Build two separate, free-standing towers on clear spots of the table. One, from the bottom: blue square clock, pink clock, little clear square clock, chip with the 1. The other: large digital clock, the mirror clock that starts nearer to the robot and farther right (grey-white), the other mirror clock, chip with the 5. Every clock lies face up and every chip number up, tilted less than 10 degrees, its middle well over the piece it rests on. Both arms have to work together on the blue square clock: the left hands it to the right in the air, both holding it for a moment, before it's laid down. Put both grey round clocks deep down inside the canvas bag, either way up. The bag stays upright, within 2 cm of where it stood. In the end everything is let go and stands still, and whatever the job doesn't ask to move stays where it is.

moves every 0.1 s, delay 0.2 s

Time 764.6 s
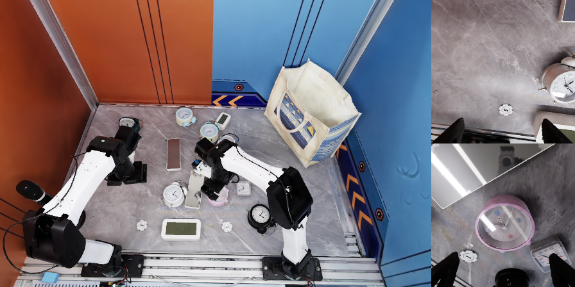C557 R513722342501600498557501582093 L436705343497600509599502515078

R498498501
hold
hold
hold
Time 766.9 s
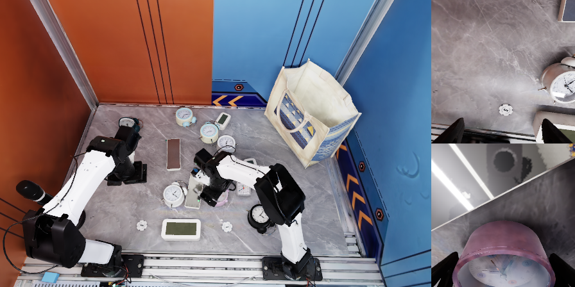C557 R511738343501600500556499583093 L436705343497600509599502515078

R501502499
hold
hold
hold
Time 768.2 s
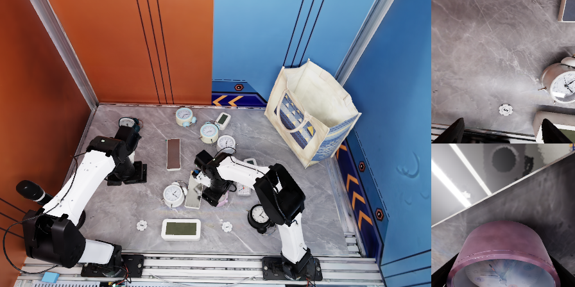C557 R512739342502600499556499583081 L436705343497600509599502515078

R534439505501517501490
R558447506501529501490
R580469505500537500490
R588488502498539499490
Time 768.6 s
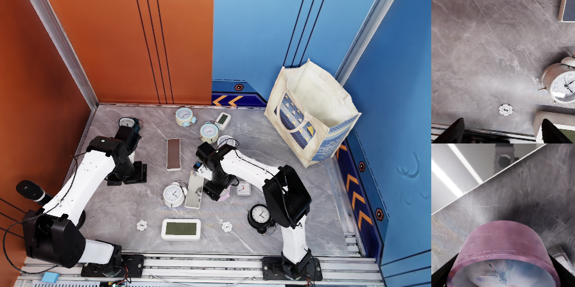C557 R516726345501600501562499579081 L436705343497600509599502515078

R585498501498538499490
R581498504500537500490
R578495507502536501490
R577494509503536501490
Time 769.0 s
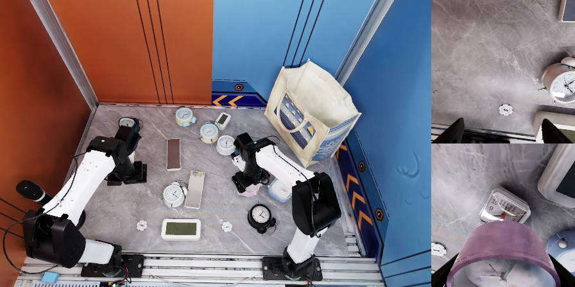C557 R544723346502600497588499547081 L436705343497600509599502515078

R566497510504531501490
R555500509504526500490
R534505504503516500490
R517508501502509500490
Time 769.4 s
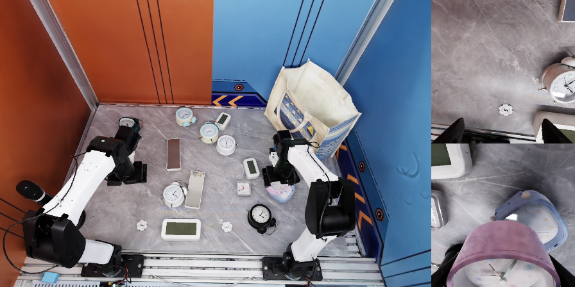C557 R570723348501600496600499509081 L436705343497600509599502515078

R506507500501504500490
R502503501
R501500502
hold
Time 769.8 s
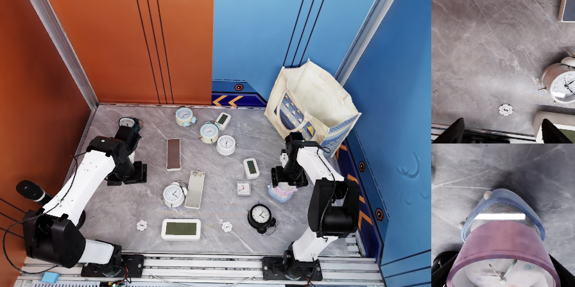C557 R576725348501600497600499500081 L436705343497600509599502515078

hold
hold
hold
R500503502502501500490
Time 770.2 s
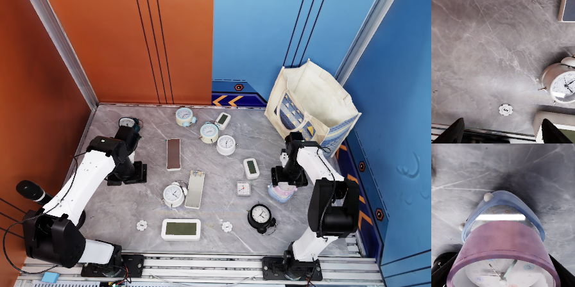C557 R576725348501600497600499499081 L436705343497600509599502515078

R500507504
R499510503
R498512504
R498513501
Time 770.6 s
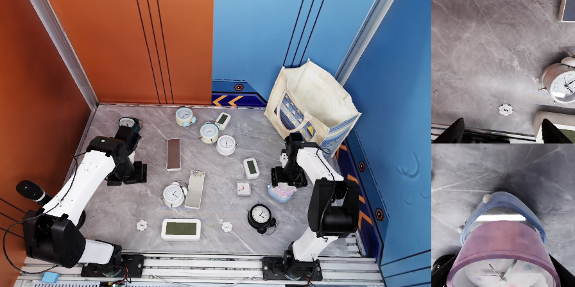C557 R576726348501600498600499498081 L436705343497600509599502515078

R499512499499500500490
R499507500
R499504500
R500504501
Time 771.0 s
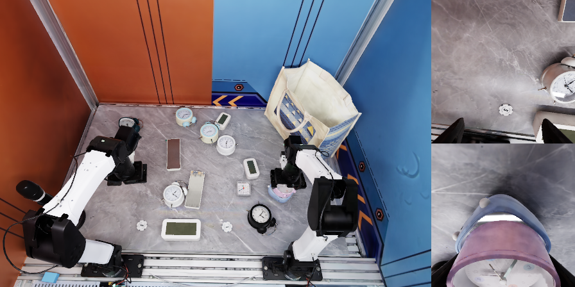C557 R576729348501600498600499497081 L436705343497600509599502515078

R500504501
R500504500500500500514
R499504501500500500514
R499504501500500500513
hold
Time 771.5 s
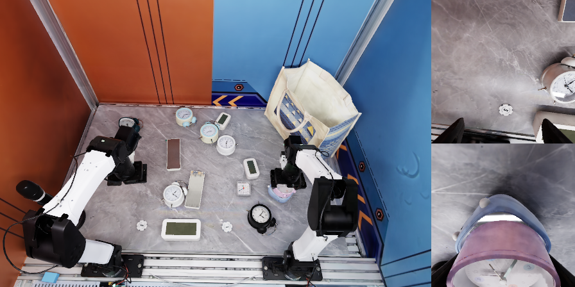C557 R576730348501600498600499497087 L436705343497600509599502515078

hold
hold
R500490500
R500482502501499500500
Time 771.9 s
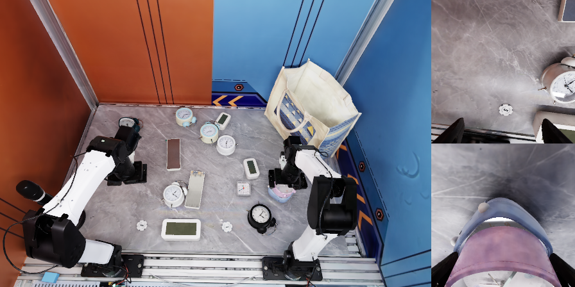C557 R576731349501600498600499497093 L436705343497600509599502515078

R497459502
R495438502501499500500
R470445503502503500500
R446464499501508500500
R426495492498506501500
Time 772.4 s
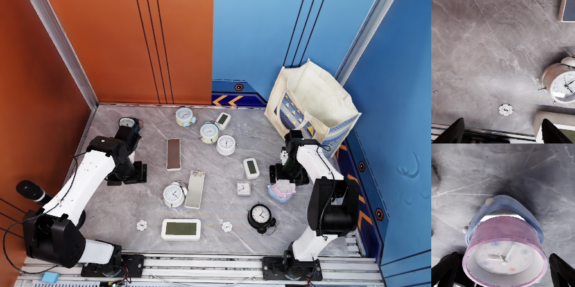C557 R575721351501600500600499497093 L436705343497600509599502515078

R423510493498505501500
R434515498499504500494
R443514503500504501494
R459506507502502501486
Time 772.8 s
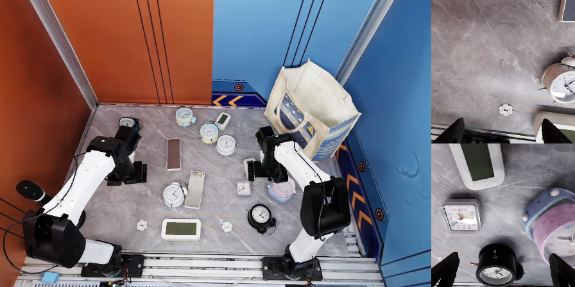C557 R552719349502600498600498499092 L436705343497600509599502515078

R471501508503501502489
R484496507503501502494
R492495507
R495495507
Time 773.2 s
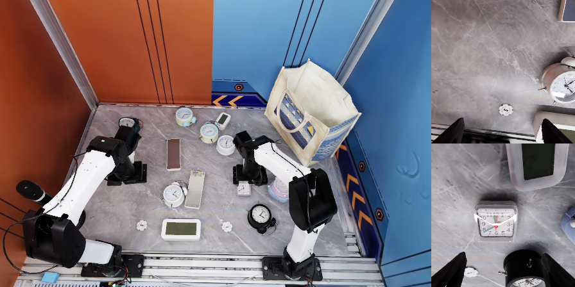C557 R540724348502600497600498500078 L436705343497600509599502515078

R495495507
R495495506
R495495506
R496495504
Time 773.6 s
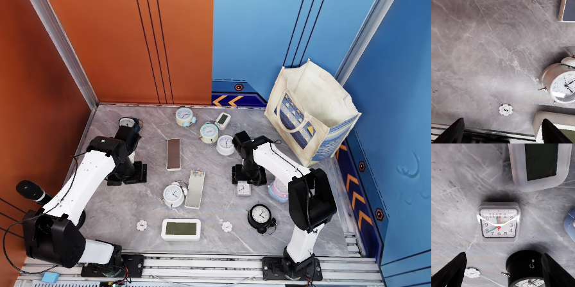C557 R539724349502600497600498499078 L436705343497600509599502515078

R498498502
hold
hold
hold
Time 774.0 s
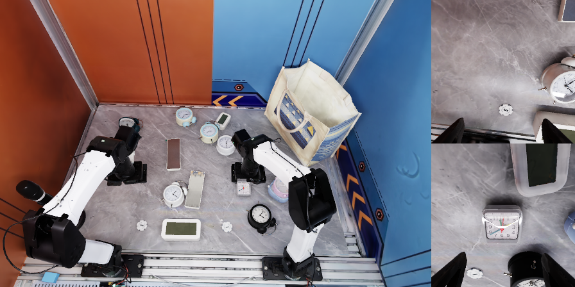C557 R538723350501600499600499499078 L436705343497600509599502515078

R497506504501499500500
R494513508503499501500
R494526508503499501500
R495537506503499501500
R500541500
R502540497500500499500
R502530496499500499500
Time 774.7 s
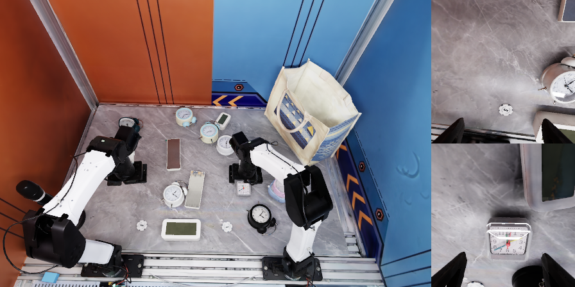C557 R536730352500600501600500500078 L436705343497600509599502515078

R503522496499500499500
R503514496
R504509495
R504506495
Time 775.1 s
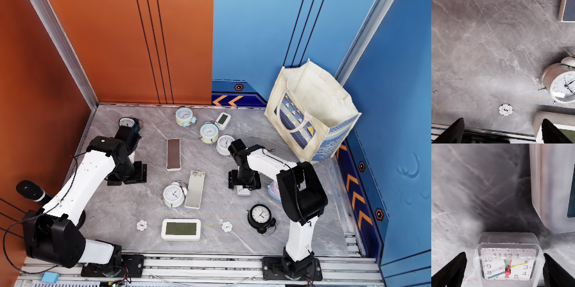C557 R537738351501600499600499500078 L436705343497600509599502515078

R504506495
R504506494
R504506494
R504504495
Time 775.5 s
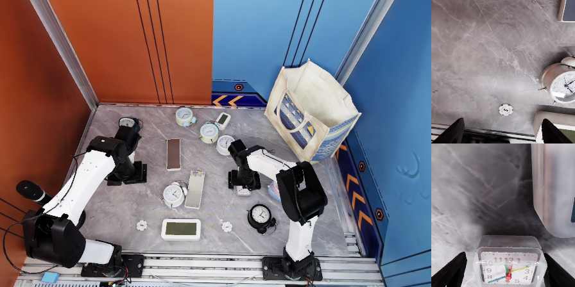C557 R536739351501600500600499500078 L436705343497600509599502515078

R502502497
R501501498
hold
hold
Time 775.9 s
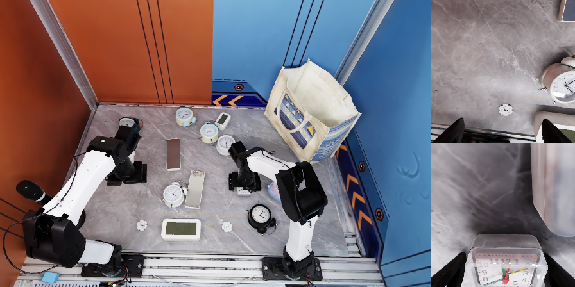C557 R537740350501600498600499500078 L436705343497600509599502515078

R500500500500500500460
R500499500500500500460
R500499500500500500460
R500499500500500500460
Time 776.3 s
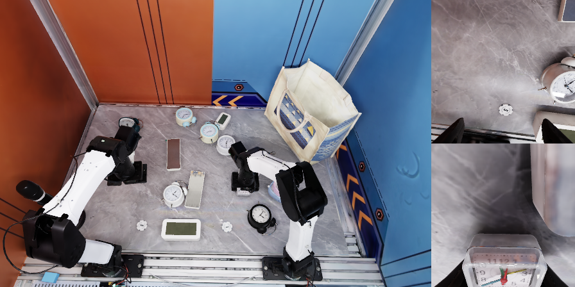C557 R537740350501600498600499500057 L436705343497600509599502515078

R500499501500500500460
R500499501500500500460
R499492502501500501490
R498484503
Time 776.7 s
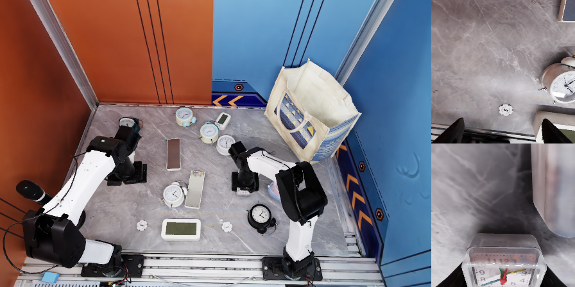C557 R537740350501600498600499500057 L436705343497600509599502515078

R500462503
R501441505
R516427504
R533423498501500501490
R558439490498497499490
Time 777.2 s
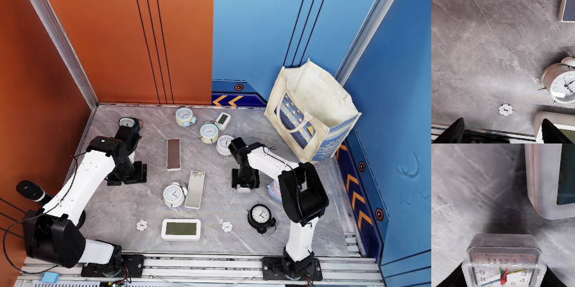C557 R537732351501600498600499500057 L436705343497600509599502515078

R573455487496494498490
R578470489497492498490
R576476494499490499490
R562494497501492499490
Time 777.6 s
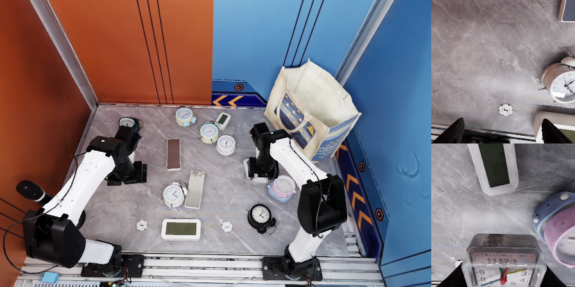C557 R553715351500600499600500497057 L436705343497600509599502515078

R548508500503494499490
R527515496501496499490
R512515496501497500490
R504505500502497500490
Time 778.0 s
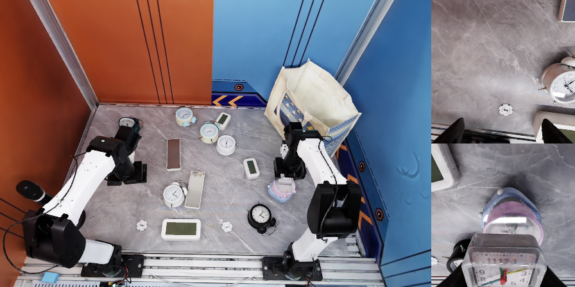C557 R574715350501600497600499497057 L436705343497600509599502515078

R503500502503498500490
R502496503503498500490
R502496502503498500490
R502496501
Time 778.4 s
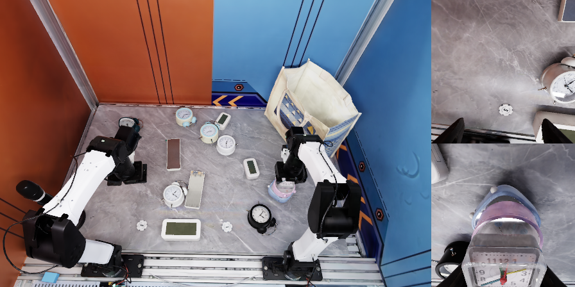C557 R575718349501600496600499498057 L436705343497600509599502515078

R502496501
R502496501
R502496501
R501497500
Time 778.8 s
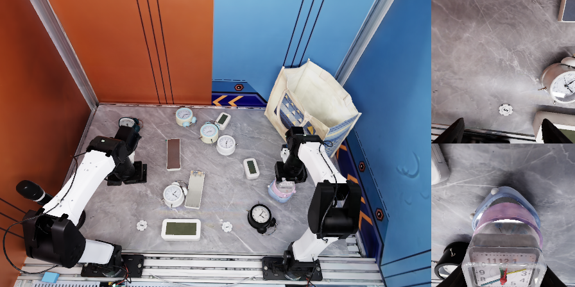C557 R575718349501600497600499500057 L436705343497600509599502515078

hold
hold
hold
hold
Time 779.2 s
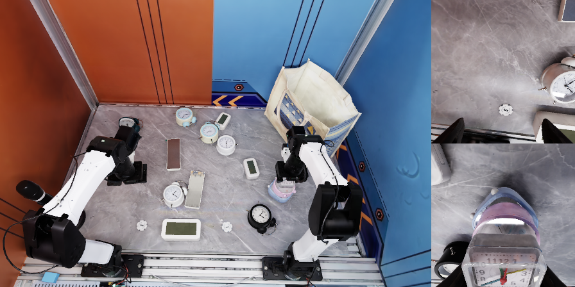C557 R576717349501600498600499500057 L436705343497600509599502515078

R500504501
R501507503501500500490
R501511503
R501513503
R501512501
R501511500499500500490
R501507500
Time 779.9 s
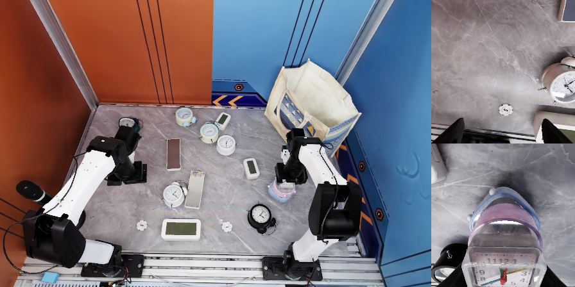C557 R576720348501600498600499500057 L436705343497600509599502515078

R500504502
R500504502
R500504501
R500504501499500500528
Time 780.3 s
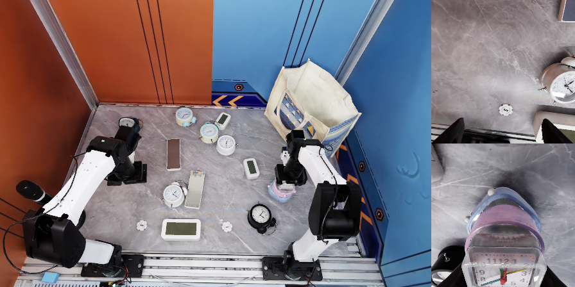C557 R576721348501600498600499500057 L436705343497600509599502515078

R500504501499500500528
R500504500499500500525
R500504500
R500503499
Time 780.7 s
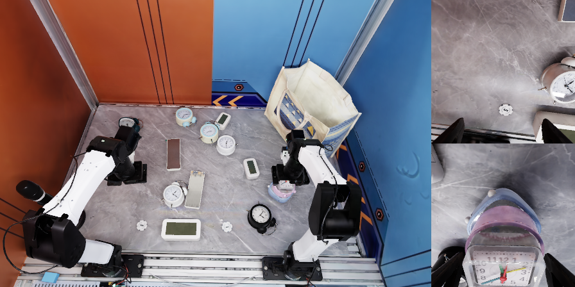C557 R576721348501600499600499500083 L436705343497600509599502515078

R500502499
hold
R500492501
R500482503501500500500
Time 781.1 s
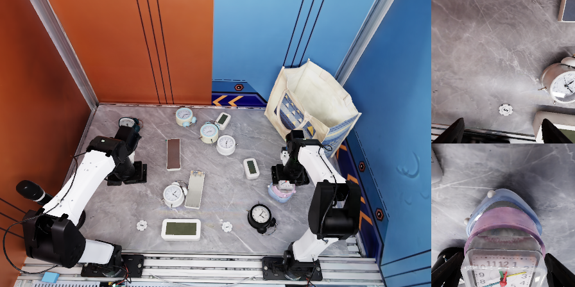C557 R576722348501600498600499500084 L436705343497600509599502515078

R496459500501501500500
R493439495500501500500
R471453480501506500500
R450476464502510500500
R433503449500510501500
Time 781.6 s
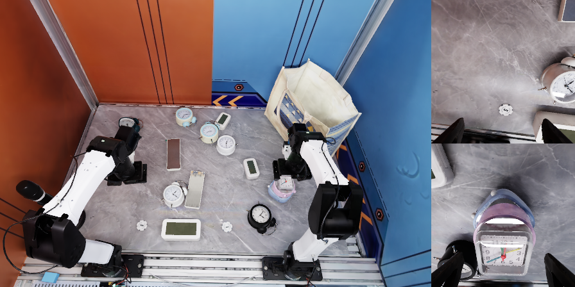C557 R575712350501600500600499500084 L436705343497600509599502515078

R432516448499511501500
R434521454501512502494
R433520459503512503494
R432519460505511503490
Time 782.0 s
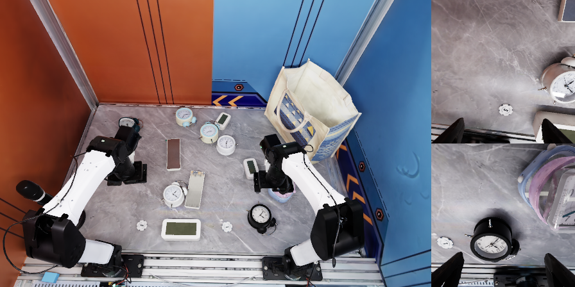C557 R554713334502600497600498500083 L436705343497600509599502515078

R432519461504510504494
R440517464503508503491
R448517468502506503494
R464513477501504501486
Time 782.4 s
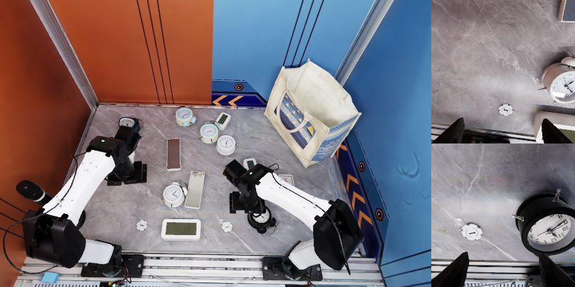C557 R532721319502600498600498501071 L436705343497600509599502515078

R477509483500502500489
R488503492501503501494
R494499497501503501500
R496498499
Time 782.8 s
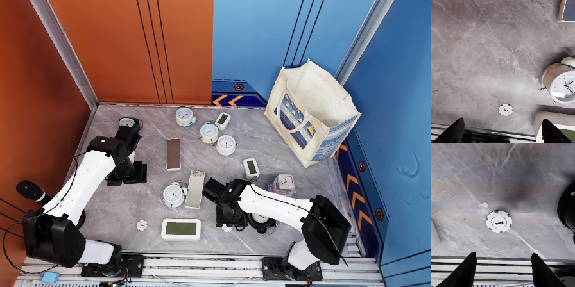C557 R522726311502600498600498502057 L436705343497600509599502515078

R497498499
R498498499
R498497499
R498497499
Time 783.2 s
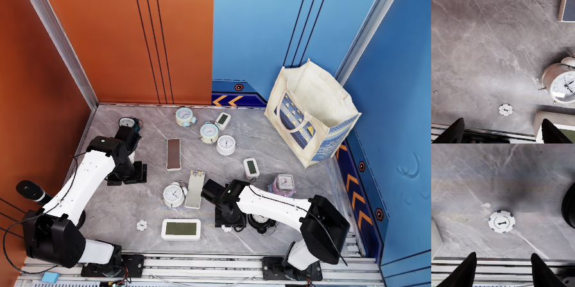C557 R521727311502600498600498500057 L436705343497600509599502515078

R498498500
R499498500
R499498501
R499498501
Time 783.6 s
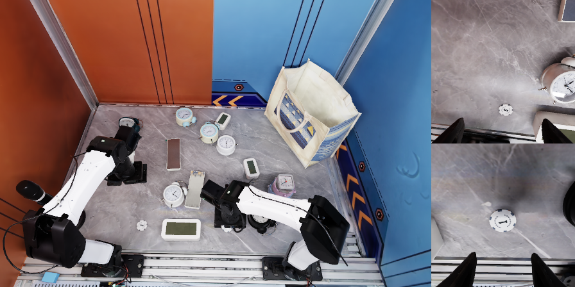C557 R520727310502600498600498499057 L436705343497600509599502515078

R499498501
R499498501
R499498501
R499498501
R500498501
R496502503501499502500
R493507506502499503500
R492519507503499504500
R494530508502499503500
R501539504
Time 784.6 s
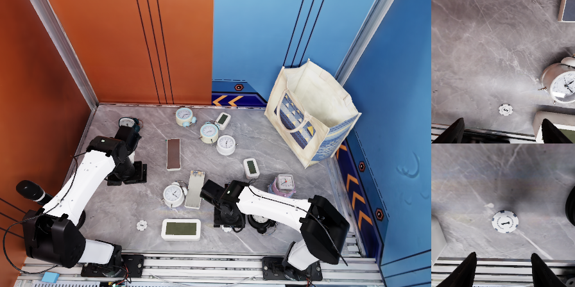C557 R519727311499600500600501499057 L436705343497600509599502515078

R505541502499500498500
R505532501499500498500
R505524501499499498500
R505517501
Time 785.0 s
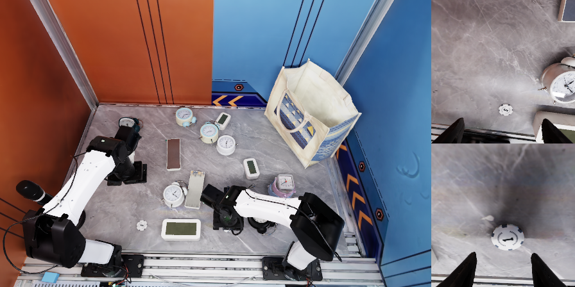C557 R519736311499600500600501499057 L436705343497600509599502515078

R506514500
R507514499499500497500
R508514499498500497500
R509514498498500496500
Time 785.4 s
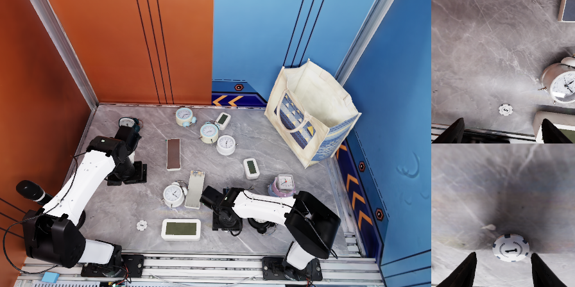C557 R518738312498600501600502500057 L436705343497600509599502515078

R510513498498500496500
R509512498498500497500
R509511498498500497500
R509511498498500497500
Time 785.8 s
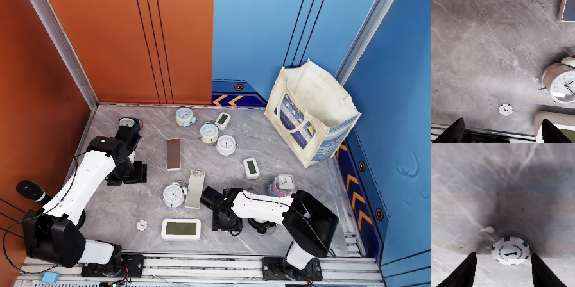C557 R518739311499600500600501500057 L436705343497600509599502515078

R509511498498500497500
R509511498498500497500
R507508498499499497500
R505505499
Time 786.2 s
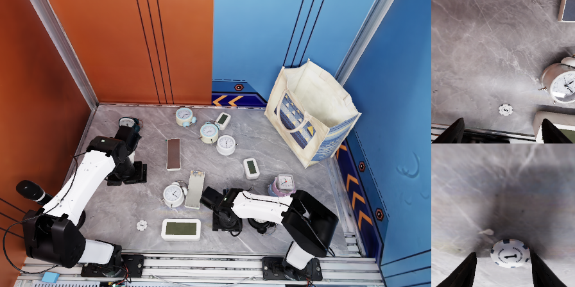C557 R519741312499600500600501499056 L436705343497600509599502515078

R505505498
R505505498
R506505499
R506505498
R506505498
R506505498
R506505498
R506505498
R506505498
R506505498499500498473
R506505498499500498473
R504505498499500499486
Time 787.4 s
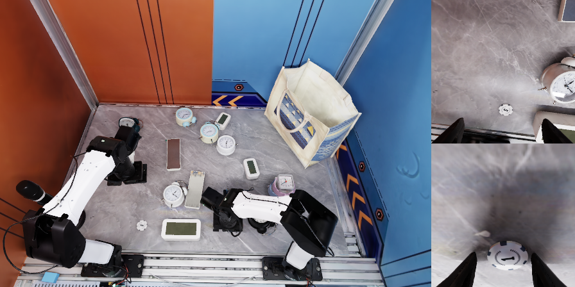C557 R519741311500600500600500500050 L436705343497600509599502515078

R503505498499500499492
R503505498499500499492
R503505498499500499492
R502497499
R501489500500500500490
R501468501
R501447503
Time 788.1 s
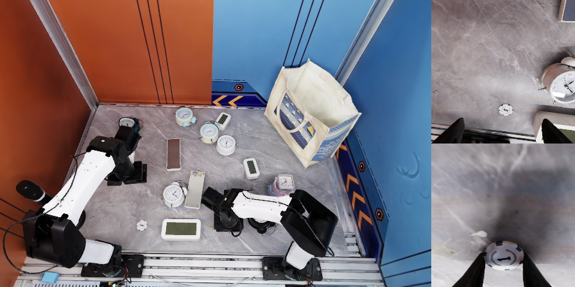C557 R520741311500600500600500500038 L436705343497600509599502515078

R512432511
R528429515499499500490
R553447520497495496490
R565463523495491494490
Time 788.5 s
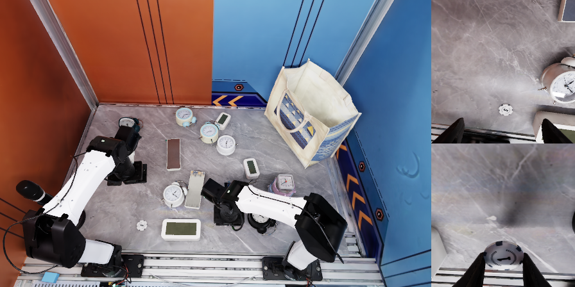C557 R520727315498600502600502498038 L436705343497600509599502515078

R569475527495489495490
R566478531497488498490
R561478535499489500490
R559477538501489501490
